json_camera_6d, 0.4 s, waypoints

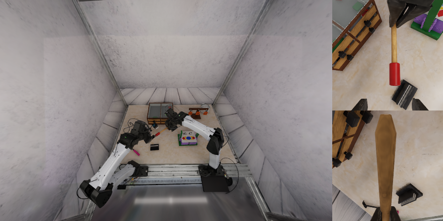R 13 150 820, -36 44 82, 56 80 -19, 10. L -106 181 723, 45 11 88, 60 69 -40, 50. Camera 902, 0 -65 -76
{"right": {"position": [0.013, 0.150, 0.820], "rotation": [0.745, -0.397, 0.536, 0.564, 0.804, -0.189], "gripper": 0.010}, "left": {"position": [-0.106, 0.181, 0.723], "rotation": [0.658, -0.711, -0.248, 0.601, 0.695, -0.395], "gripper": 0.050}}

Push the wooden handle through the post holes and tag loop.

{"right": {"position": [0.005, 0.141, 0.810], "rotation": [0.731, -0.399, 0.553, 0.557, 0.818, -0.145], "gripper": 0.000}, "left": {"position": [-0.106, 0.181, 0.722], "rotation": [0.655, -0.713, -0.251, 0.603, 0.693, -0.394], "gripper": 0.050}}
